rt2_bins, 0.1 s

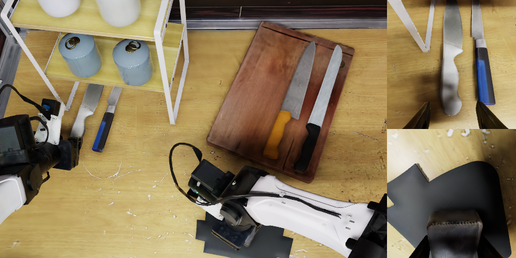R 177 -62 24, 0 -2 -100, 84 -54 1, 52. L 359 329 61, 69 -10 -72, -14 -99 1, 53. Camera -3 -5 855, 44 5 -90, 3 -100 -4

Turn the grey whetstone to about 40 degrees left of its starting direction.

0 128 128 128 128 128 128 31 134 128 122 128 129 128 99
